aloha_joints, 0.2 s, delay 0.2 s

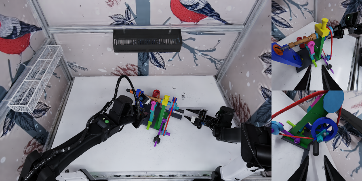R joints -12 92 26 41 -66 -70, 337 -219 132, 54 82 -17, 64 -27 72, 37. L joints -39 72 54 -14 12 6, 282 26 233, 52 -68 -52, -79 -61 0, 25. Camera -126 71 876, 65 0 -76, -1 -100 0
[-0.684, 1.255, 0.944, -0.237, 0.207, 0.108, 0.27, -0.218, 1.597, 0.458, 0.712, -1.159, -1.226, 0.40]

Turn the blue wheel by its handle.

[-0.684, 1.255, 0.944, -0.237, 0.207, 0.108, 0.26, -0.142, 1.648, 0.464, 0.820, -1.088, -1.158, 0.41]
